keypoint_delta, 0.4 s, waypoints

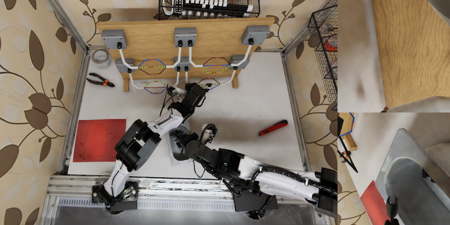R 49 746 142, -49 66 57, 43 75 -50, 1. L 118 802 407, 25 50 83, -1 -86 52, 10. Camera 886, -1 95 32, 100 1 0

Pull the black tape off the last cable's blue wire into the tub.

R513501504488480514511519487 L501499500498509495498492505
